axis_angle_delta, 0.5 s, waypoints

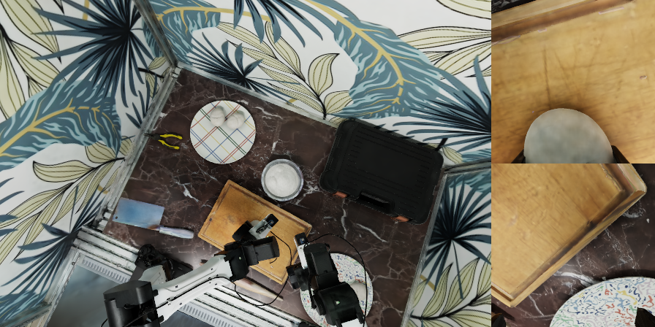R 230 -115 112, 5 6 -100, 70 -72 -1, 90. L 246 65 41, 31 -11 -94, -35 -94 -1, 55. Camera 331 141 909, 14 6 -99, 42 -91 0

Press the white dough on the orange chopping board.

right position: 0.0 0.0 0.0; gripper: 7.0
left position: -0.6 0.3 1.5; rotation: 0.83 0.50 0.25 0.2; gripper: 8.2
